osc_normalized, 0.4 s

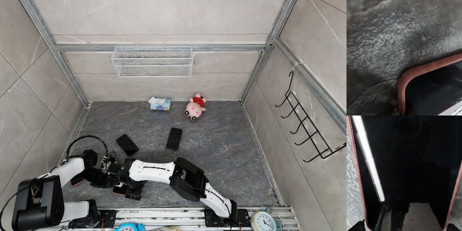R 123 109 27, -1 -2 -100, 98 -17 -1, 72. L 144 249 17, -10 -47 -88, -18 -86 48, 13. Camera -117 -57 888, 64 -1 -77, -1 -100 0

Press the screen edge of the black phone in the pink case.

[0.006, 0.001, -0.036, 0.003, -0.004, 0.001, -0.58, -0.001, 0.000, -0.002, -0.001, -0.002, -0.003, 0.74]
